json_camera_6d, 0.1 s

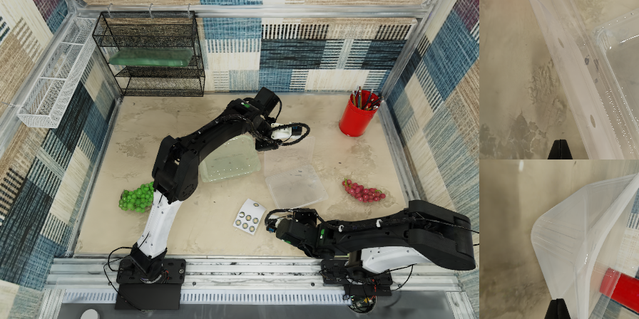R 195 168 941, -1 -35 94, -6 -94 -35, 0. L 124 -51 966, 52 34 78, -4 93 -37, 0. Camera 925, -1 -54 -84
{"right": {"position": [0.195, 0.168, 0.941], "rotation": [-0.998, 0.056, 0.011, -0.056, -0.935, -0.349], "gripper": 0.000}, "left": {"position": [0.124, -0.051, 0.966], "rotation": [0.852, -0.160, -0.498, -0.045, 0.927, -0.373], "gripper": 0.000}}

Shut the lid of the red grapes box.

{"right": {"position": [0.189, 0.165, 0.941], "rotation": [-0.998, 0.059, -0.006, -0.053, -0.934, -0.355], "gripper": 0.000}, "left": {"position": [0.129, -0.047, 0.930], "rotation": [0.836, -0.160, -0.526, -0.027, 0.944, -0.329], "gripper": 0.000}}
